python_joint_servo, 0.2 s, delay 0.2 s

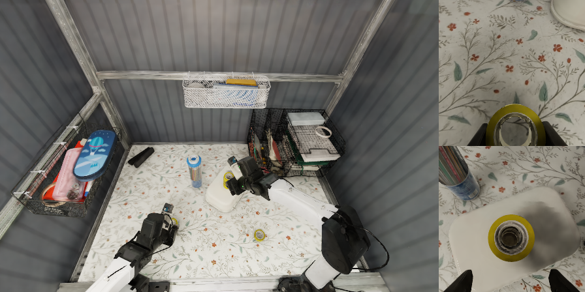R joints 32 98 72 -25 1 0, 382 -57 149, 53 34 -78, 54 -84 0, 71. L joints -21 46 16 -17 -3 -2, 225 219 63, 63 -21 -75, -32 -95 0, 47. Camera -53 37 871, 67 -3 -74, -3 -100 2
right.servo_j([0.562, 1.707, 1.257, -0.430, 0.011, -0.008])
right.gripper.move(0.071)
left.servo_j([-0.372, 0.810, 0.272, -0.303, -0.055, -0.035])
left.gripper.move(0.047)

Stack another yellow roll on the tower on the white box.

right.servo_j([0.563, 1.486, 0.984, -0.370, 0.006, -0.024])
right.gripper.move(0.072)
left.servo_j([-0.517, 1.077, 0.518, -0.312, -0.105, -0.092])
left.gripper.move(0.002)
